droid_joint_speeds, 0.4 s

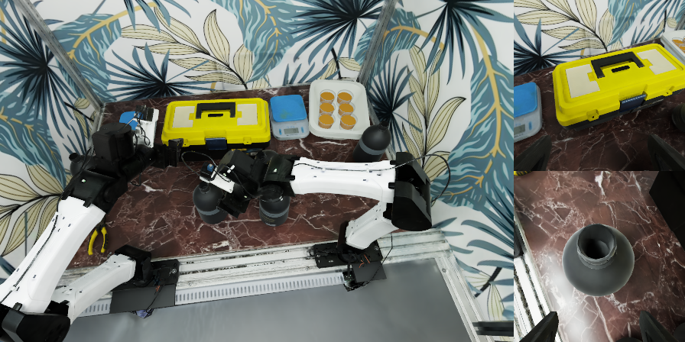R joints 66 81 62 -34 2 2, 155 38 168, 25 54 -80, 90 -43 -1, 72. L joints -24 50 52 -29 -1 0, 288 185 278, 82 -33 -47, -38 -93 0, 86. Camera -181 -28 852, 51 -4 -86, -10 -99 -2

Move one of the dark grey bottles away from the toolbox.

[0.01, -0.04, 0.05, 0.13, 0.00, -0.02, 0.21, 0.00, 0.00, 0.00, 0.00, 0.00, 0.00, 0.04]
